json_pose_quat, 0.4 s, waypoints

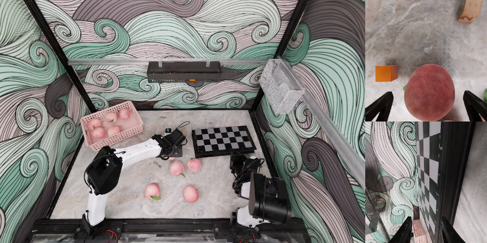R 338 -337 83, 94 9 -32, -32 -3 -95, 37. L 363 5 70, 46 1 -89, 3 -100 0, 94. Camera -124 -68 902, 65 0 -76, 0 -100 0
{"right": {"position": [0.338, -0.337, 0.083], "rotation": [0.431, -0.601, 0.549, -0.389], "gripper": 0.037}, "left": {"position": [0.363, 0.005, 0.070], "rotation": [0.001, -0.971, -0.014, -0.238], "gripper": 0.094}}

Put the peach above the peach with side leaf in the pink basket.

{"right": {"gripper": 0.036}, "left": {"position": [0.367, 0.003, 0.028], "rotation": [0.007, -0.974, -0.003, -0.225]}}
